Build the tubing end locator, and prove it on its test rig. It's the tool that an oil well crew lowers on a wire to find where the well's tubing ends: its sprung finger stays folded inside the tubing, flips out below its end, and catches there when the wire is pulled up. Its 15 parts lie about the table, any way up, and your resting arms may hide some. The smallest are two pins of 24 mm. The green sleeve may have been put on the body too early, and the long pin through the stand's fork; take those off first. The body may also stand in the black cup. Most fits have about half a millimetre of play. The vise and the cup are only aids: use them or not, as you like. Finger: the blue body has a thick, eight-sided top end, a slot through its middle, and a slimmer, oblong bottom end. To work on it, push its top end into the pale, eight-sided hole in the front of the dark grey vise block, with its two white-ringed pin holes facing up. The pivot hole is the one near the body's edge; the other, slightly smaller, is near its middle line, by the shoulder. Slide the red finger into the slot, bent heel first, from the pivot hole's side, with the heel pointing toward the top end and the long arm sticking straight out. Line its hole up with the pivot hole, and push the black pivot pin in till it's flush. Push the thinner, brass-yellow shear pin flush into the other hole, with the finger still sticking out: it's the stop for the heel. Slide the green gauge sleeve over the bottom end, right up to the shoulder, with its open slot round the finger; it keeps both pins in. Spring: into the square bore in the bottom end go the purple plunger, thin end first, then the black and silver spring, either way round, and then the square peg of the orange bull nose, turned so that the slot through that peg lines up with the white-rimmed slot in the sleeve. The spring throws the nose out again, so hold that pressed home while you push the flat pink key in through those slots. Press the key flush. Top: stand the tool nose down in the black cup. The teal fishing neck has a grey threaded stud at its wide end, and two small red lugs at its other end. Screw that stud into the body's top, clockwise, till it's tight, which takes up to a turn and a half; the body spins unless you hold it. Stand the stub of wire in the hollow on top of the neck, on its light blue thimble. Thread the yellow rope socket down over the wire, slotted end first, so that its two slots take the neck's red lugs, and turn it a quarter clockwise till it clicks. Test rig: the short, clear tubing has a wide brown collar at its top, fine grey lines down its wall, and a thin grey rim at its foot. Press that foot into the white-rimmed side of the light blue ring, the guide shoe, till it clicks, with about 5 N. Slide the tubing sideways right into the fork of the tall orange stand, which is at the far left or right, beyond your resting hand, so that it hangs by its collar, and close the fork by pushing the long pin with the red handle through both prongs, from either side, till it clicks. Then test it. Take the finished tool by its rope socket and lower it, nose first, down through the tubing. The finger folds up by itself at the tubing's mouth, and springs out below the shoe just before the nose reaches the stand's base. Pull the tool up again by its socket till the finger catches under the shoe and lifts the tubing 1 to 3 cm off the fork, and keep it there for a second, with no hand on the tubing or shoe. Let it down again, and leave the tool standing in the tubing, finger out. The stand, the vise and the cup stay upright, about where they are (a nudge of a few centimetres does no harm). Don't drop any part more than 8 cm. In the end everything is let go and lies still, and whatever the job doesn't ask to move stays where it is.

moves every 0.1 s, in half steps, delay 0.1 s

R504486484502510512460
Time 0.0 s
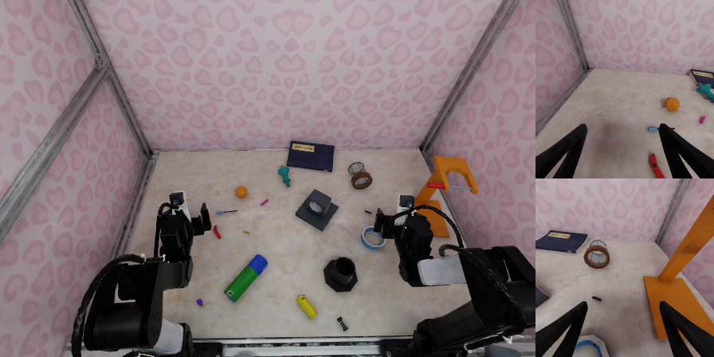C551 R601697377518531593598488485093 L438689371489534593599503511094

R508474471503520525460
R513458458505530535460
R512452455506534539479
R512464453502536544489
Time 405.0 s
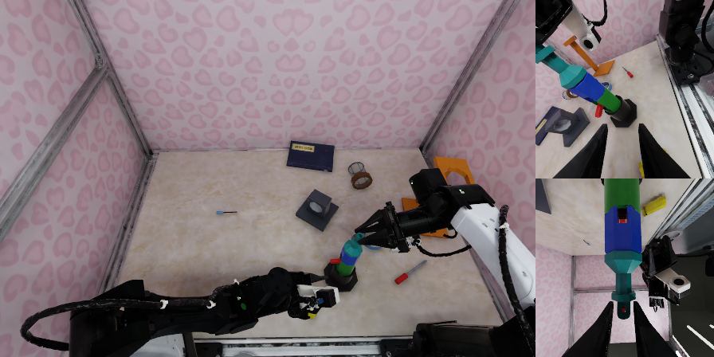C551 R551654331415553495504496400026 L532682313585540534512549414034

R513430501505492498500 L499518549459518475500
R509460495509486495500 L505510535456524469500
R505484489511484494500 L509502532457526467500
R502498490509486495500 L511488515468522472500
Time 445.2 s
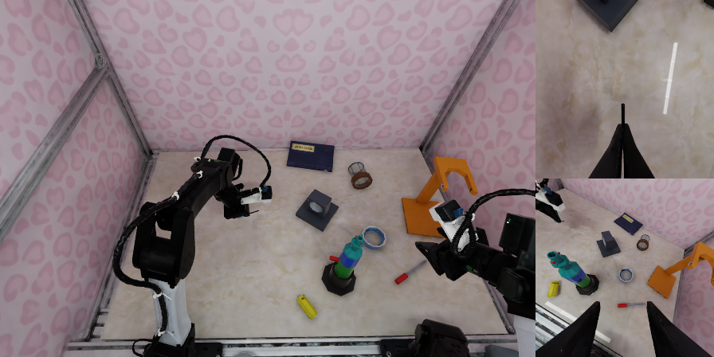C551 R589649327474561575586480546060 L481691372532594510507508401003

R466510484508460497500 L581388475517490453498
R464510483507458499500 L581388475517490453498
R464510483507458499500 L582386473517490453498
R466510484506458500500 L581386475517490453498
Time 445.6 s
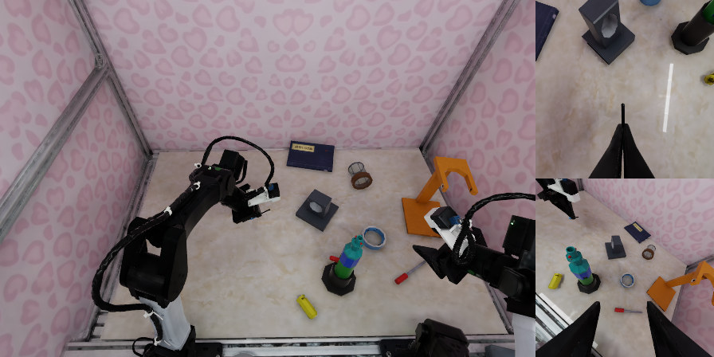C551 R586648325465558574577473558060 L491683366547587515513510401003

R466510484506458500500 L581384477518490451498
R464506483506458500500 L581382477518490451498
R462504482506458500500 L578380478518490449498
R467502485505468504500 L579376476518492449498
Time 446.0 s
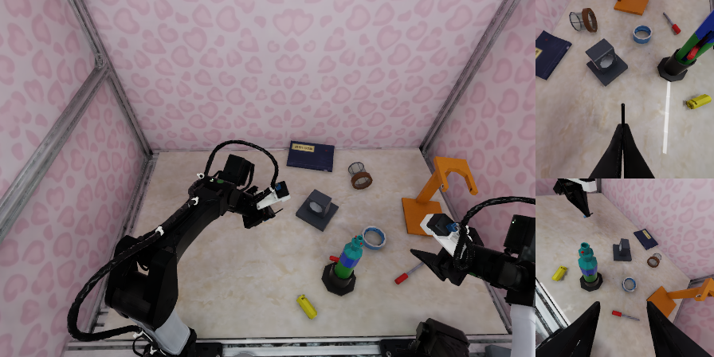C551 R584649325455557569565467569060 L501675360560578521519511403003

R476500486502480505500 L579372476518492449498
R481500488500488506500 L578370478520492450498
R483500489499492508500 L576368477521492448498
R485500490497492507500 L573368475521490448498
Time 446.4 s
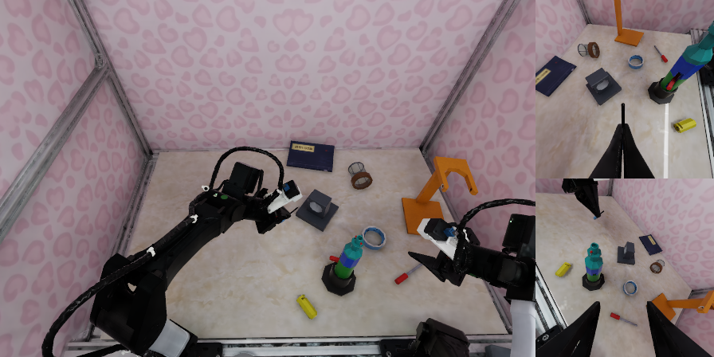C551 R582649324451556567558464573060 L511667354571566526525511404003

R485502490496494509500 L570366477521490448498
R488502493497496507500 L569362478522488446498
R493502495498498506500 L566358481524486447498
R496502498 L564356481524486447498
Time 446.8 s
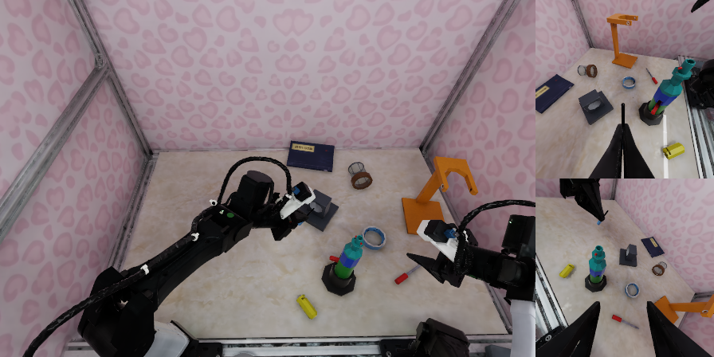C551 R580649323448555565557466575060 L522660347580552529529509405003

R498504499 L561352482524486445498
R500504500 L560348481523484443498
R500504500 L556348479523484443498
R500504500 L550344477523484443498
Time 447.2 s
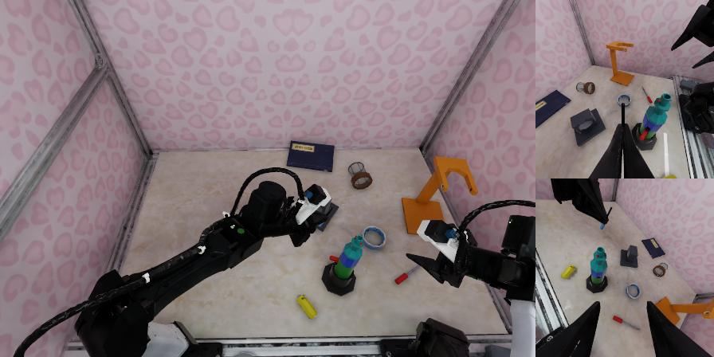C551 R580649323447554565557467575060 L533652342586538534534508406003

R500504500 L546342478523484443498
R502504501 L537354483522484446498
R502504501 L531366487518486449498
L523394492515488458498
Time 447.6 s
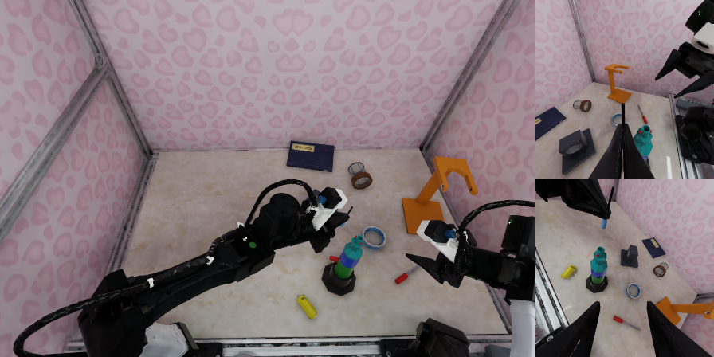C551 R580649323447555565557467575060 L542642336590521538538507408003

L518416492512488464498
L513434490512490470498
L509442489511492474498
L508444490510494476498
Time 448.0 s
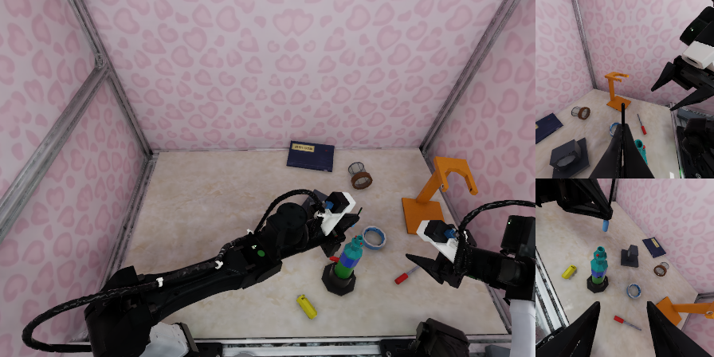C551 R580649323447555565558468575060 L547642334590514541541506409003

L507442492510496476498
L506442491510496476498
L506444490510496476498
L506444490510496476498
